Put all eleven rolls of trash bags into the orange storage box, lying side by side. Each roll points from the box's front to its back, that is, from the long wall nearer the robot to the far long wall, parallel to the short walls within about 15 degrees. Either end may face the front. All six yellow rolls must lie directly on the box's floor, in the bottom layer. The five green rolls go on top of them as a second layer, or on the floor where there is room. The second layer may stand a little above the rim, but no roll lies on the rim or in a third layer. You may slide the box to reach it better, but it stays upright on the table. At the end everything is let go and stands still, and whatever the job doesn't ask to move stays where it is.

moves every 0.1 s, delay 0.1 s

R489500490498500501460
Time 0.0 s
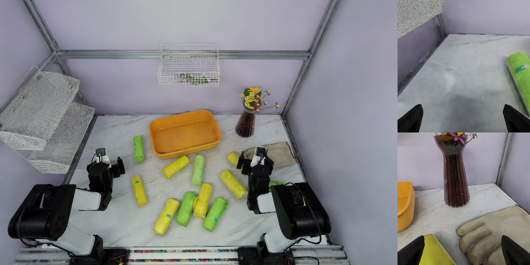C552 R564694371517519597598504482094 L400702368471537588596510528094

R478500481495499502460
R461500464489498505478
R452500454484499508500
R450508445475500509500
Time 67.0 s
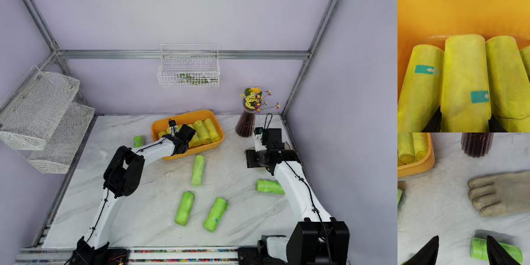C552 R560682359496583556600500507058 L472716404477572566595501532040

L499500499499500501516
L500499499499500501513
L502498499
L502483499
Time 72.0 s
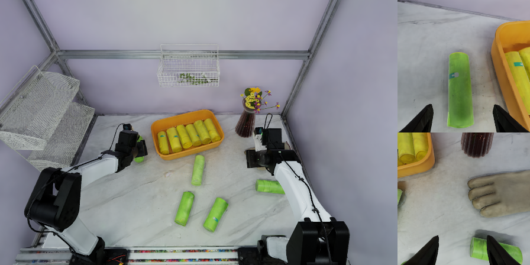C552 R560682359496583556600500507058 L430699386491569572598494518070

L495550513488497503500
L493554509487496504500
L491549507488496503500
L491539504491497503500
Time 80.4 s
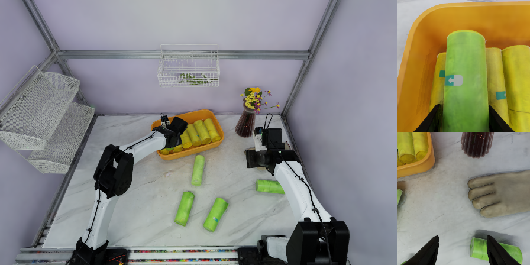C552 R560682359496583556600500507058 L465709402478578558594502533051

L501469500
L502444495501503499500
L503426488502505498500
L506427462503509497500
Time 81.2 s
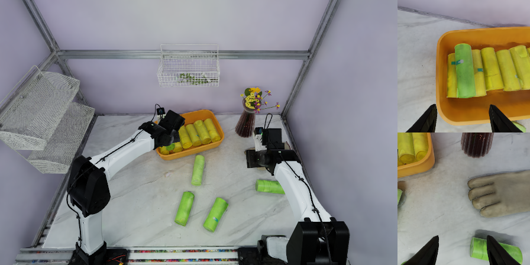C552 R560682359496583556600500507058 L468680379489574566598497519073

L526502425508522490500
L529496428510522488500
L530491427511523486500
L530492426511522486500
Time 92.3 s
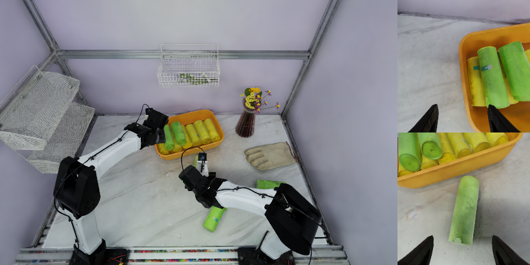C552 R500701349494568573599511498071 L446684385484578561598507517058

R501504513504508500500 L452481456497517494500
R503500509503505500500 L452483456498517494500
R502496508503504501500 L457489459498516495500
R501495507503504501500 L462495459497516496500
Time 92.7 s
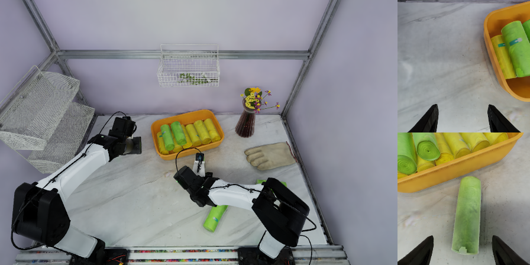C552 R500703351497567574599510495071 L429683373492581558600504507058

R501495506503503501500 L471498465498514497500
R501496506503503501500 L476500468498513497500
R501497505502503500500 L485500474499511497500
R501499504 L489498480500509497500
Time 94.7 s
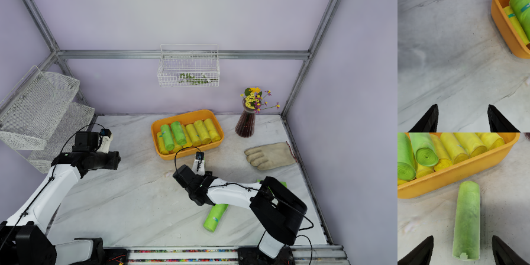C552 R500704353500566575599509491071 L414683358504583555600501492058

R502538518492506492500
R500528514495504495500
R498521511497502498500
R499511505
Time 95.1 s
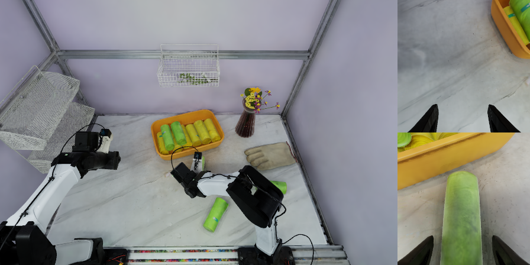C552 R501716359511571569599499485071 L414683358504583555600501492058

R498504503
R495498503
R494498502
R495498502
R495498502
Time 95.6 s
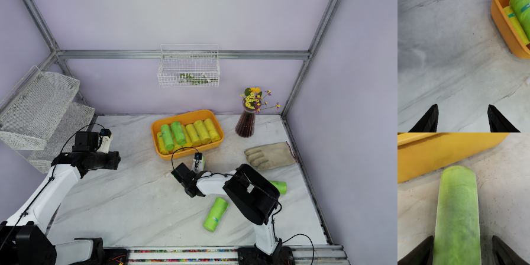C552 R502718360513572568599498484071 L414683358504583555600501492058

R495498502
R496499501
R497500500
R498500499
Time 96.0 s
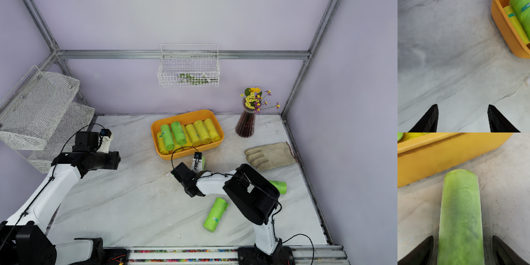C552 R501718360511571569599500484071 L414684358504583555600501492058

hold
hold
hold
R500501500500500499460
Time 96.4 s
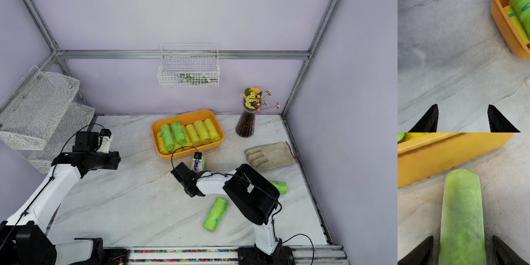C552 R501718360511572569599500484071 L414684358504583555600501492058

R501501500500500499460
R501501500500500499478
R501500500500500499493
R501485500500500499478
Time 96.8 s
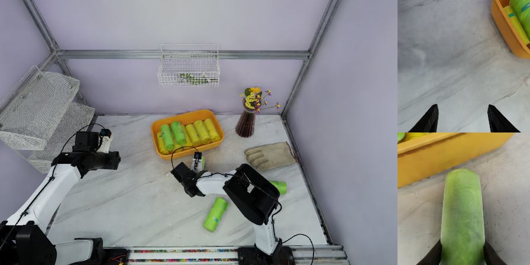C552 R501718360511572569599500484038 L414684358504584555600501492058

R501469500500500500478
R501442500501498500478
R500418500502496502490
R499401506504491504490
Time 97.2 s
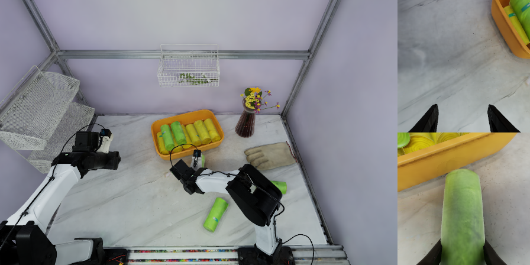C552 R500711360511573568599498485038 L414684358504584555600501492058

R500400510505487503490
R500426530504483501490
R497451549503480499490
R490479567502477499490
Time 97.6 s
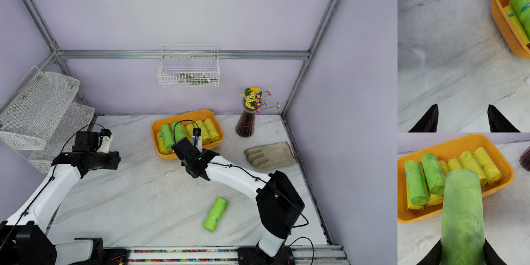C552 R499682368499568573600507495038 L414684358504584555600501492058

R483496576503474499490
R476508574504474501490
R472509569506475503490
R472506559507478505490
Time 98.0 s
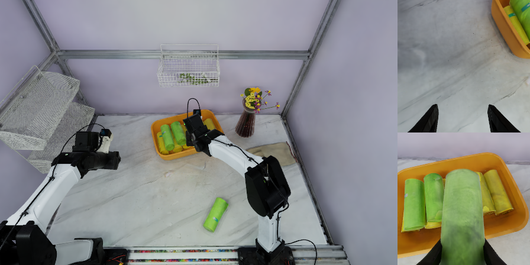C552 R498686394486570570599505514038 L414684358504584555600501492058

R474502552508481506490
R478508540506486505490
R482514533504490503490
R486522521501493501490
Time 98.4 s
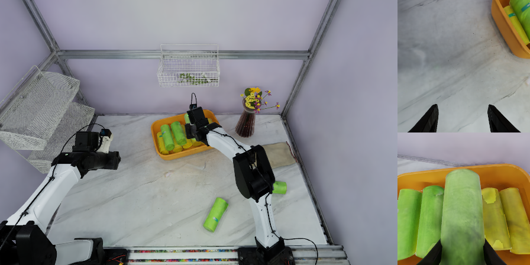C552 R494693408477569568596507526038 L414684358504583555600501492058

R489527513499495500490
R492522507499496500490
R494515507500497501490
R494508508502498502490
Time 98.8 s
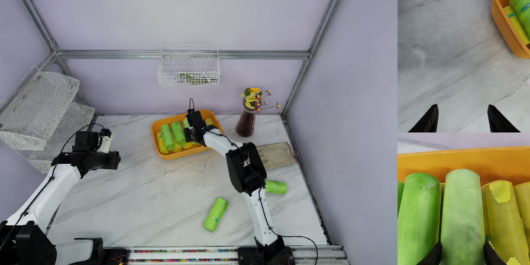C552 R493705409477574563596506528038 L414683358504583555600501492058

R494505508503498502490
R495503507503498502490
R497503505502498502490
R497502504
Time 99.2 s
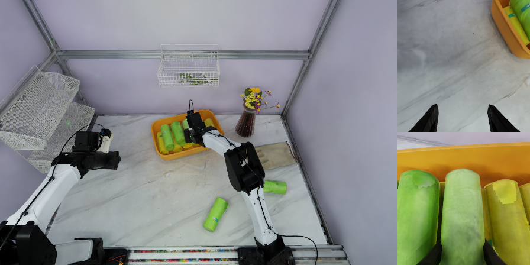C552 R492706410476573564595506529038 L414683358504583555600501492058

R498502503
R498502503
R498502503
R499501503
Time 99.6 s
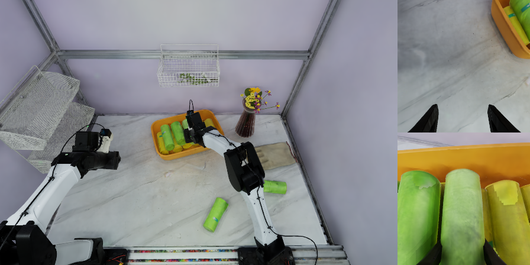C552 R492707410475573564595506530038 L414683358504583555600501492058

R499501502
hold
hold
hold
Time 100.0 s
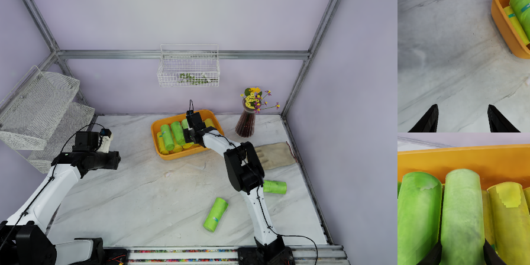C552 R491707411474572564595507531038 L414683358504583555600501492058

hold
R501500500500501499516
R501499500500501499516
R501498500500501500513
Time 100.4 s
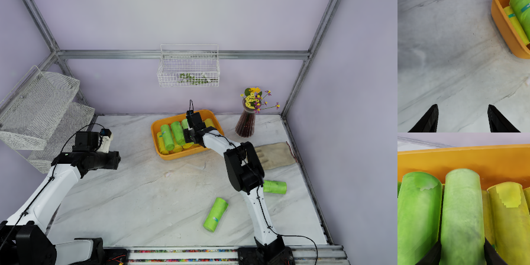C552 R491707411474572564595507531052 L414683358504583555600501492058

R499497499
R500483499
R501469500
R504444495499502500500
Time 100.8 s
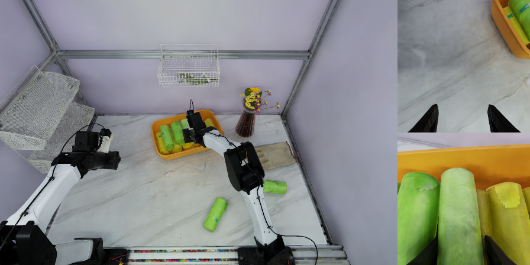C552 R491706411474572564595507531052 L414683358504583555600501492058

R507423490499503501500
R513422464497506502500
R519425441497510503500
R523445419496513504522
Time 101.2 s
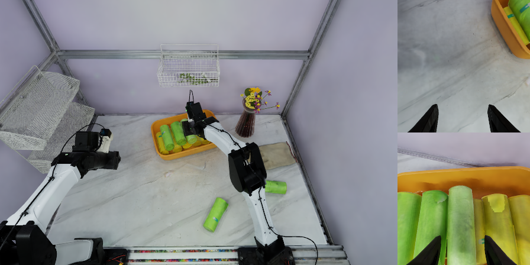C552 R494688407476573564596508527052 L414683358504583555600501492058

R520467409495515505522
R516487406493516505511
R517495410493518506500
R521494413494521506500
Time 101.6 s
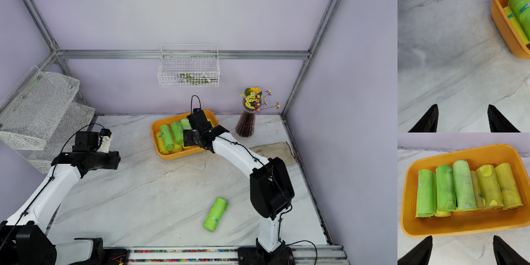C552 R498681382479575562598513517074 L414683358504583555600501492058

R524491413495522507500
R525490413495523507500
R527492413495524506500
R530498413494524505500
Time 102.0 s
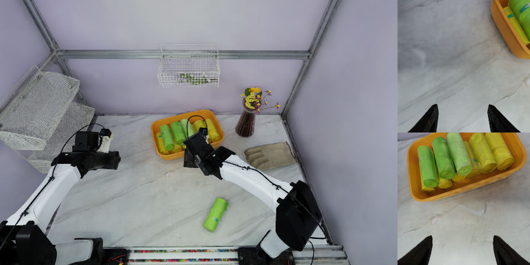C552 R501679355483577561598520502074 L414683358504583555600501492058

R533504413493524504500
R537516415493523503500
R539525418494523502500
R539538431496522500500
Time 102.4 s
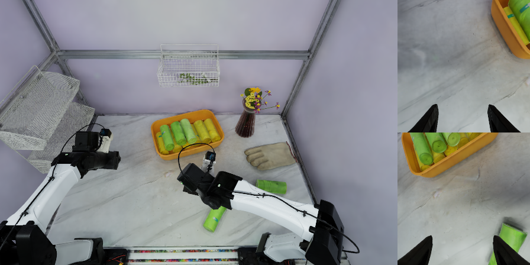C552 R504681323486581557595527485074 L414683358504583555600501492058

R537543444497521500500
R534543465499520495500
R530539478501519492500
R525530493502516489500
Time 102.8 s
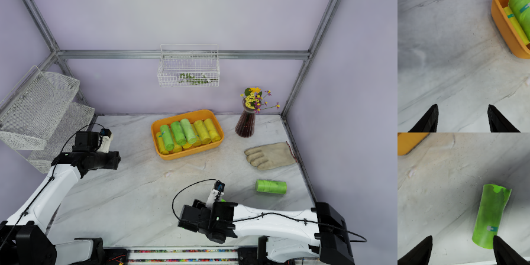C552 R509694308494584554593524472074 L414683358504583555600501492058

R523526501503512488500
R521513504503508491500
R518504504504505494500
R516498503504503495500
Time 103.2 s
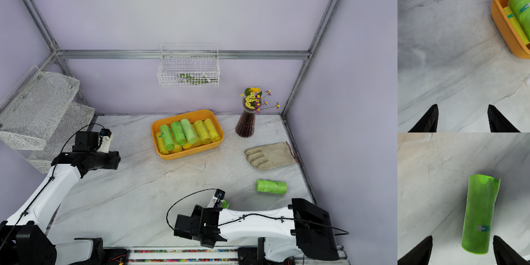C552 R511702307506585552591517463074 L414683358504583555600501492058

R515497503504502495500
R516498503504502495500
R516498503504501495500
R515498502503501495500
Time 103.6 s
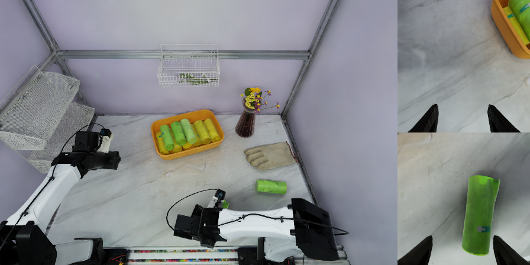C552 R512702307507584553591517462074 L414683358504583555600501492058

R512497501502501496500
R507496500
R503497500
R501499499
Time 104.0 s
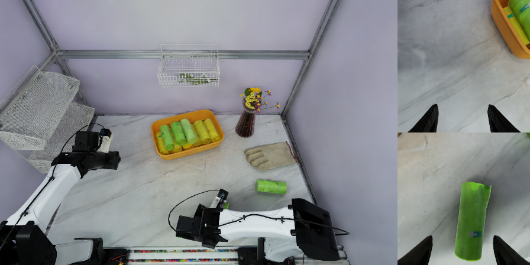C552 R515702308511583555591514461074 L414683358504583555600501492058

hold
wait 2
R502515504498502496500
R505529508497505492500
R506541511496507489500
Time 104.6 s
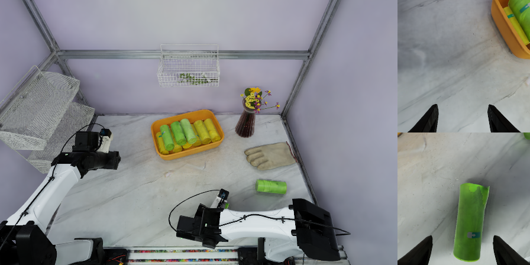C552 R516703308513582555591512460074 L414683358504583555600501492058

R505546511496508488500
R500537509497506493500
R497530508498504498500
R496518505
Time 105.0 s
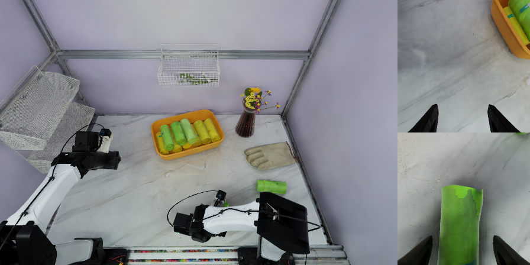C552 R520715312529581550588498452074 L414683358504583555600501492058

R496511503
R495507501
R497506500
R498506499
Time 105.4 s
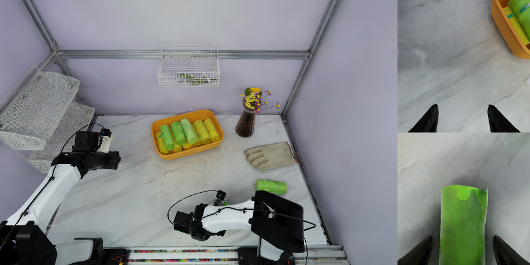C552 R519717313529582550587500451074 L414683358504583555600501492058

R498506499
R499505499
R500504499
R500502499
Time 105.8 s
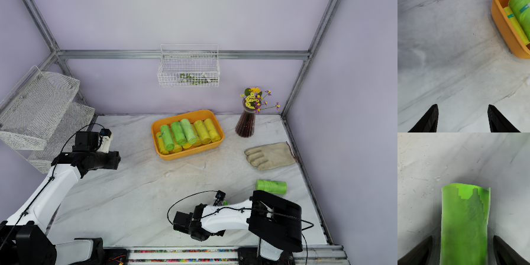C552 R519718313529582550587500451074 L414683358504583555600501492058

R500502499
R500501498
hold
hold
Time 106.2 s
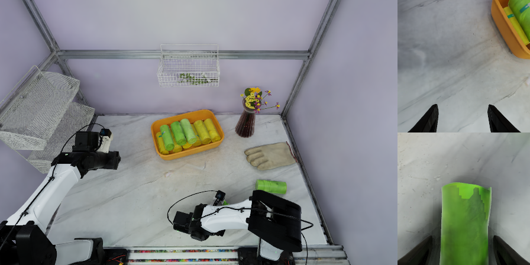C552 R519718313529582550587499451074 L414683358504583555600501492058

R500500499500500499460
R500500500500500499460
R500500500500500499478
R500499500500500500492
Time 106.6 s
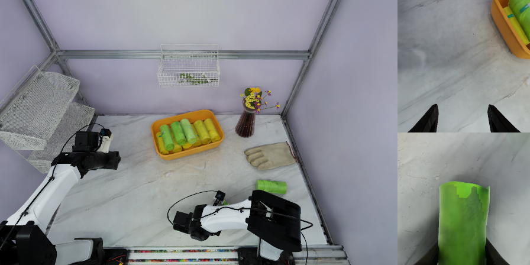C552 R519719313529582549587499451041 L414683358504583555600501492058

R500483500500500500475
R500468500500500500475
R499442507501497500475
R497421514502495502490
